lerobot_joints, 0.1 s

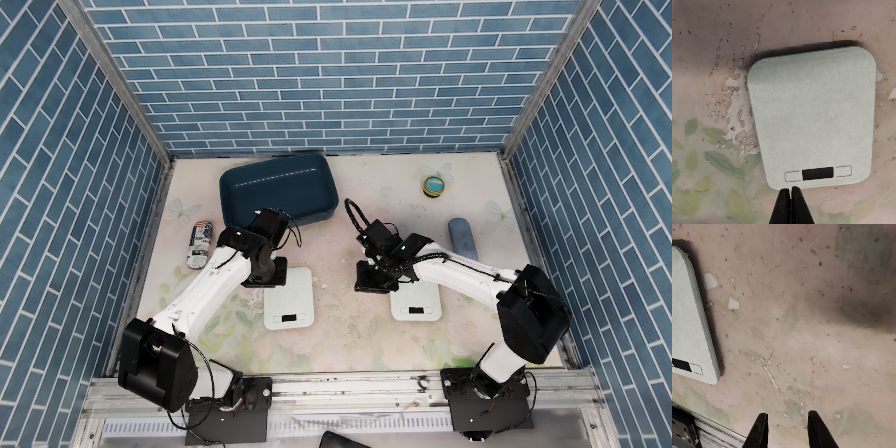R joints 44 95 65 -42 -16 46, 228 -27 86, 2 40 -92, 0 -92 -40, 21. L joints -25 82 64 -65 -2 -21, 244 203 126, 13 -1 -99, -6 -100 0, 0. Camera -112 43 980, 51 -1 -86, -4 -100 -1
{"right_j1.pos": 43.6, "right_j2.pos": 95.1, "right_j3.pos": 64.6, "right_j4.pos": -41.8, "right_j5.pos": -15.9, "right_j6.pos": 45.6, "right_grip.pos": 23, "left_j1.pos": -24.6, "left_j2.pos": 82.0, "left_j3.pos": 64.0, "left_j4.pos": -64.8, "left_j5.pos": -2.2, "left_j6.pos": -21.2, "left_grip.pos": 0}

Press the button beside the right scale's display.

{"right_j1.pos": 41.8, "right_j2.pos": 91.3, "right_j3.pos": 61.3, "right_j4.pos": -48.2, "right_j5.pos": -12.8, "right_j6.pos": 42.5, "right_grip.pos": 8, "left_j1.pos": -30.5, "left_j2.pos": 81.9, "left_j3.pos": 61.0, "left_j4.pos": -65.4, "left_j5.pos": -1.9, "left_j6.pos": -30.5, "left_grip.pos": 0}
